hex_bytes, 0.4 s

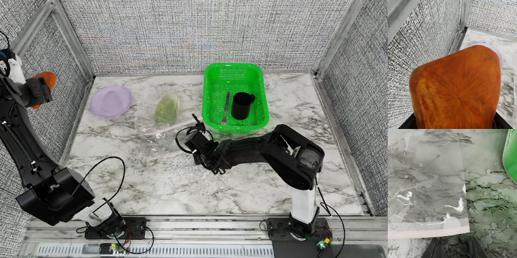R 14 848 475, -15 78 61, 96 -2 26, 30. L -481 504 480, -24 68 69, 95 0 32, 67. Camera 863, -2 83 56, 100 3 0

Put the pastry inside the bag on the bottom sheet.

800800800800800800AB7800800800800800800523
